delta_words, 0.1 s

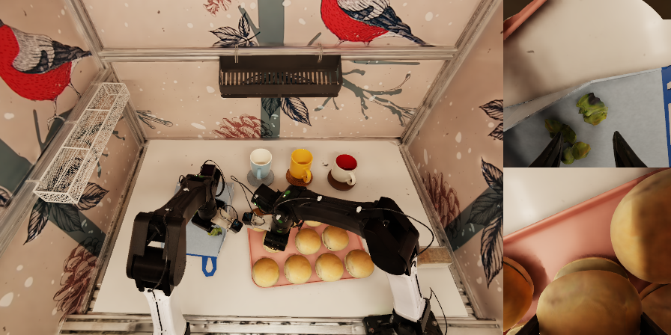R 66 847 368, -10 99 3, 27 0 96, 70. L -145 846 417, 1 100 3, -45 3 -89, 49. Camera 897, -1 79 61, 100 1 0

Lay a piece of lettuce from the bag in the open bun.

R right 15 down 13 near 7 tipnear 2 cw 1 tipright 8 close 2 L left 2 down 1 near 6 tipnear 1 open 1
